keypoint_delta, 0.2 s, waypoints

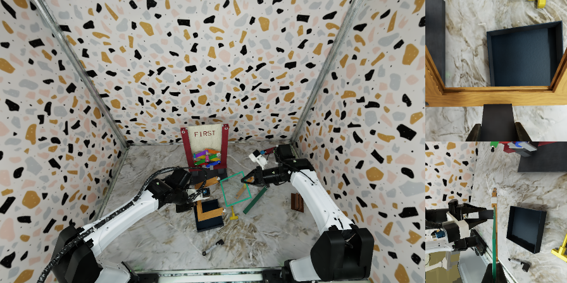R 115 617 355, -85 51 12, 52 82 24, 2. L -107 721 315, 33 91 24, 16 19 -97, 30. Camera 865, -2 73 68, 100 2 0

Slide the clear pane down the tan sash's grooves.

R499499496504505504499497503 L500500500498497512502502488
